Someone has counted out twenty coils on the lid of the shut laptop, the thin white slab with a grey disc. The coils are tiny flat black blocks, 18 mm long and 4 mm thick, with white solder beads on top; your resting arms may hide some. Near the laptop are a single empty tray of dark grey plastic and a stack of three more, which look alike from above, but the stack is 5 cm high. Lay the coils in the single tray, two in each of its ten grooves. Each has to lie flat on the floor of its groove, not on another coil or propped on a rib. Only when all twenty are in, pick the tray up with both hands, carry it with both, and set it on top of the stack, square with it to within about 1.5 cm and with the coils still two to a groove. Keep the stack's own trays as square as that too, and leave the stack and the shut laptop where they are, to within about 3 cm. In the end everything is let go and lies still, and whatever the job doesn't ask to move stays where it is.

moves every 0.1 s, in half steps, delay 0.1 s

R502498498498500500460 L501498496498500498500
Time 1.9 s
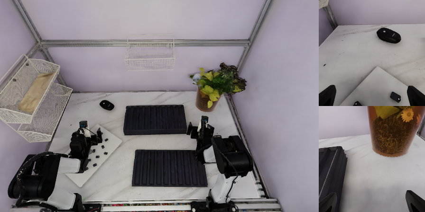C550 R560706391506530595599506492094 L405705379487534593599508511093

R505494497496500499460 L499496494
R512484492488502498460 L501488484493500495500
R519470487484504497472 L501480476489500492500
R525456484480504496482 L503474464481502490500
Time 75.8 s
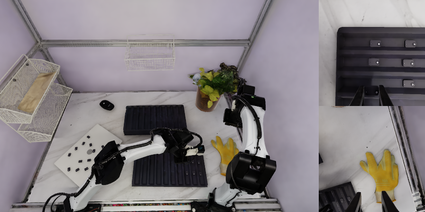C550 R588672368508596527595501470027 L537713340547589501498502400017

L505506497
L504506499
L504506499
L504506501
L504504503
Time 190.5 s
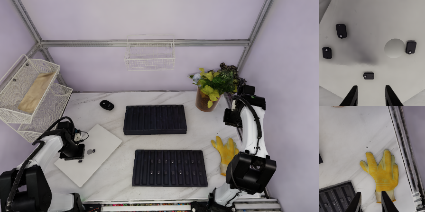C550 R588672368508596527595501470027 L397712341497600508600502508033

L492512500504496499500
L498508500
L500508498
L500508498
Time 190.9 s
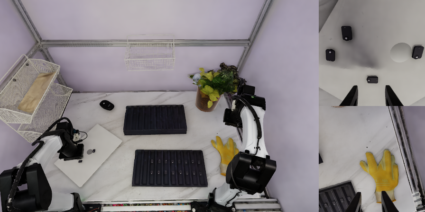C550 R588672368508596527595501470027 L396713341497600509599502510033

L501508496
L501508496
hold
hold
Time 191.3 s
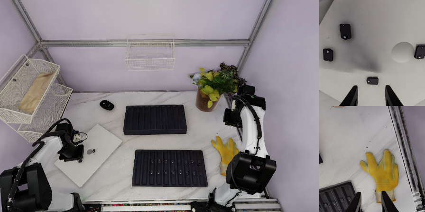C550 R588672368508596527595501470027 L396714340498600508599502511033

L500496502
L500496502
L500496500
hold
hold
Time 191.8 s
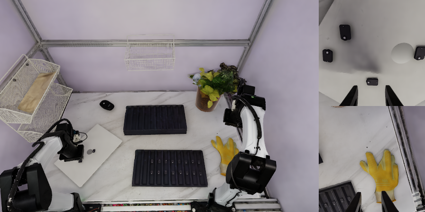C550 R588672368508596527595501470027 L396714341498600509599501511033

hold
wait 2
L501512496494500499500
L501526492486500497500
L502536488482500497500
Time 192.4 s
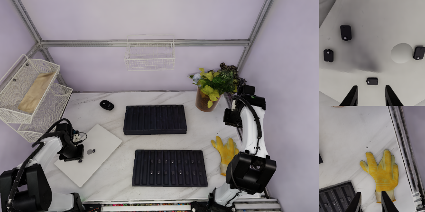C550 R588672368508596527595501470027 L396714341498600509599501511033

L503544484478500496500
L503532486482500497500
L502524490488500498500
L501512496494500499500
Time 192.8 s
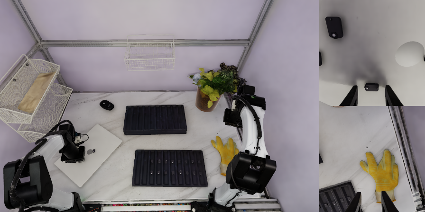C550 R588672368508596527595501470027 L396719339500600502599500511033

L500504500498500500500
hold
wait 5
L500502500498500500476
L500500500500500500476
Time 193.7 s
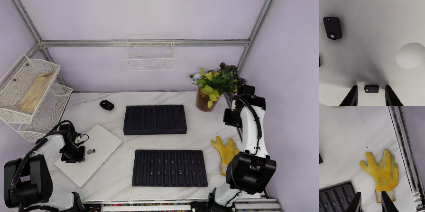C550 R588672368508596527595501470027 L397720339500600501599500511028

L497482507507500503488
L495466513517500505493
L510444514523506506493
L522428512527514507493
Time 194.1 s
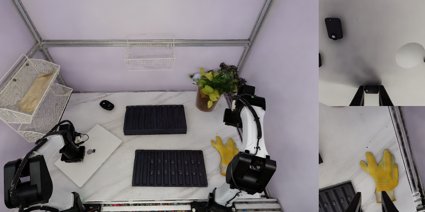C550 R588672368508596527595501470027 L396718340499600504599500511017

L562436497518534503490
L597450482506554501490
L626468471498570502490
L637476465496578501490
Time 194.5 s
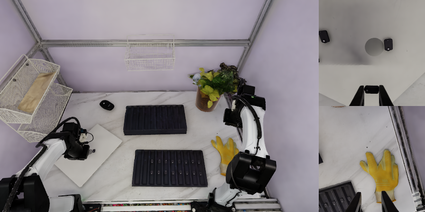C550 R588672368508596527595501470027 L407710340499599513600502491017

L643480466498580502490
L642480470500582502490
L650480473502584502490
L655486476502588502490
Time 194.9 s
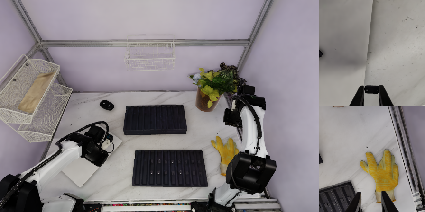C550 R588672368508596527595501470027 L432708334504599509584502446017

L661496476502592502490
L665500476504594503490
L665506480506594501490
L664512484508592500490
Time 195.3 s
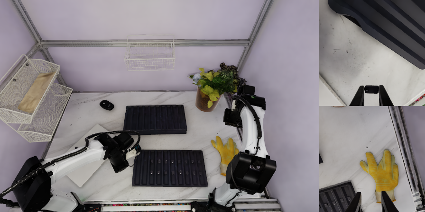C550 R588672368508596527595501470027 L458710328505600504547501412017

L636514491509578498490
L611516494507566497490
L571510501507544497490
L546508503504530499490
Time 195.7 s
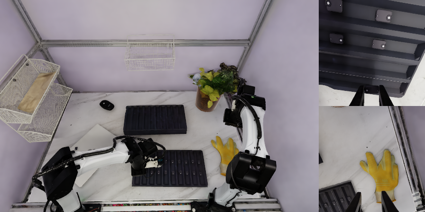C550 R588672368508596527595501470027 L479714326506600503509502400017

L526500503504518499490
L518494503504510499490
L515492505505506497490
L513490505505504497490
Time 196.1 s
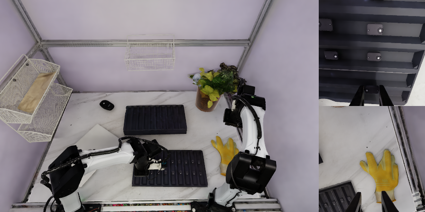C550 R588672368508596527595501470027 L482715326505600502500502400017

L513492505505504497490
L513492505505504497490
L511492504
L507494503
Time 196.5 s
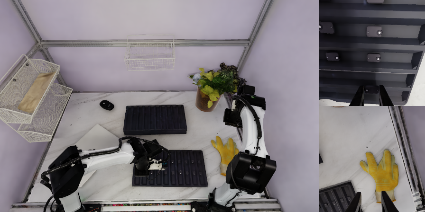C550 R588672368508596527595501470027 L483715326506600503499503400017

hold
hold
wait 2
L500514498497500506490
L500528498494500509490
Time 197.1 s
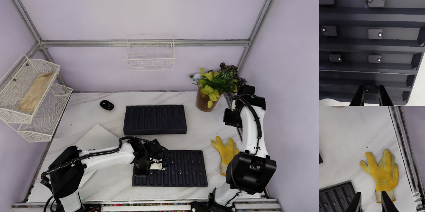C550 R588672368508596527595501470027 L483714326506600504498504400017

L498536498492500511490
L493534495492500511490
L494518497495500505490
L496506497
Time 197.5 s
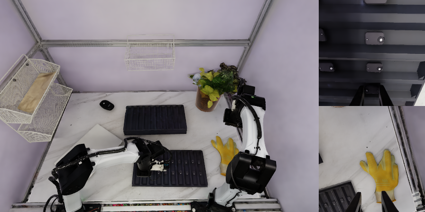C550 R588672368508596527595501470027 L483719326501600501498501400017

hold
hold
L498502498498498500514
L496502497498498500511
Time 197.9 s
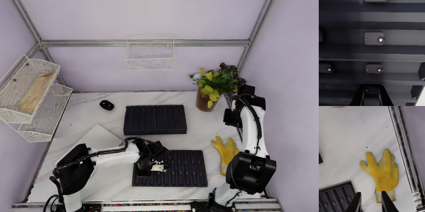C550 R588672368508596527595501470027 L483720326501600501498501400018

L502482500503498494509
L506462503506498489500
L498434510510498481506
L489408514515498476506
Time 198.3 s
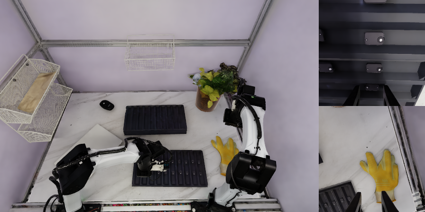C550 R588672368508596527595501470027 L484718326502600502498502400029

L444410528514496482500
L398430536510494492500
L349468545501492504500
L331494545498494512500
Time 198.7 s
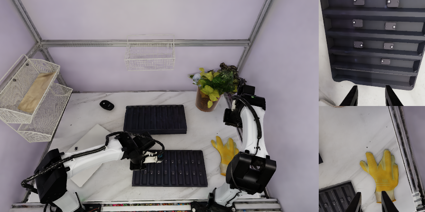C550 R588672368508596527595501470027 L477704333514598511502511401033

L327510545495498515500
L329516541495502513500
L333520542496504511500
L337524543496504509500
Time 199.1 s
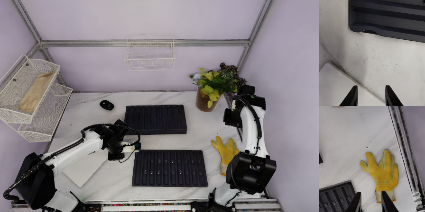C550 R588672368508596527595501470027 L448705343506599511511510401033

L347526544499506508500
L355528544499508506500
L381534539499510506500
L402542532497512504500
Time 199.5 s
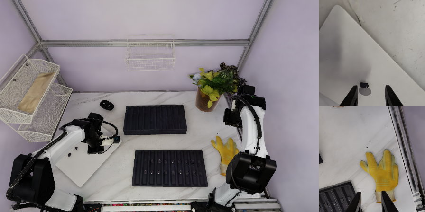C550 R588672368508596527595501470027 L422708352501600510516509402033

L441538521498512502500
L465530514498510502500
L487518506500508500500
L494510499
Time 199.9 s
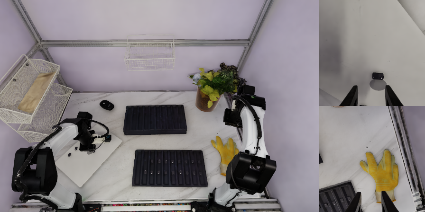C550 R588672368508596527595501470027 L411713356500600509513509401033

L497506495
L497506493
L498508491
L498508491
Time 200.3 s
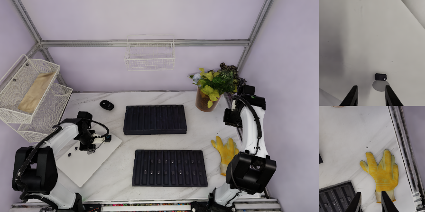C550 R588672368508596527595501470027 L411713357500600510511510401033

L498508489
L500506492
L501502494
hold
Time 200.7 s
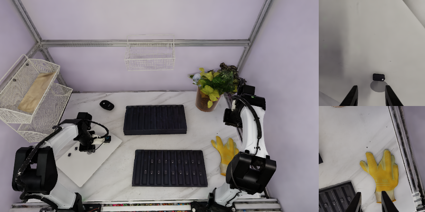C550 R588672368508596527595501470027 L411714356500600509511509401033

hold
L501514492494500499500
L502528488488500500500
L502534488484500499500
L500536488484500499500
L501522492490500500500
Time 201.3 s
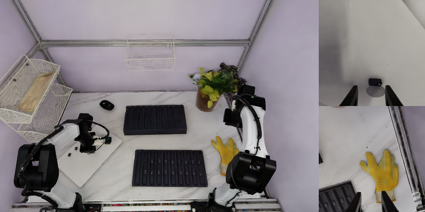C550 R588672368508596527595501470027 L411718355500600504511504401033

L501510496
L501504496
L501504496
L501504496
L501504496
L501504496
L501504496
L500504498
hold
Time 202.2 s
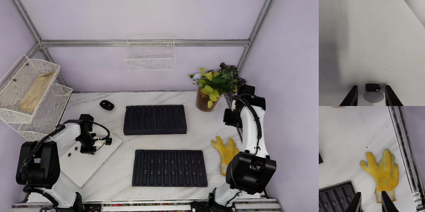C550 R588672368508596527595501470027 L411719354500600501511501401033

hold
hold
hold
L500498500500500500476
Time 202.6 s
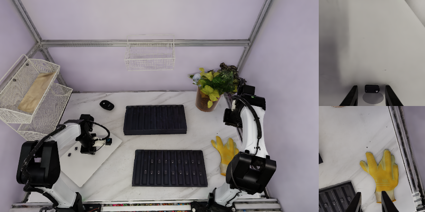C550 R588672368508596527595501470027 L411720354500600501511501401033

L500498500500500500476
L501480504508500500487
L500462510514500499493
L512440512521502498493
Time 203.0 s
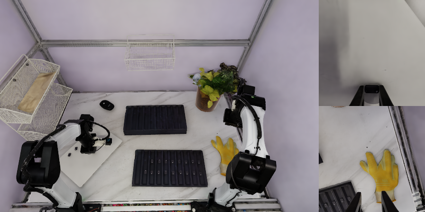C550 R588672368508596527595501470027 L411720354500600501511501401017

L524424511525502499493
L564428498519504495490
L598436486511504494490
L633452476505504493490
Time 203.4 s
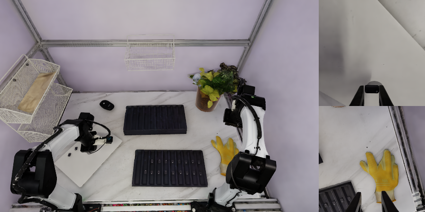C550 R588672368508596527595501470027 L416712354501600509508509401017

L649460475503500493490
L657468477504496491490
L657474479504494491490
L656490481500492492490
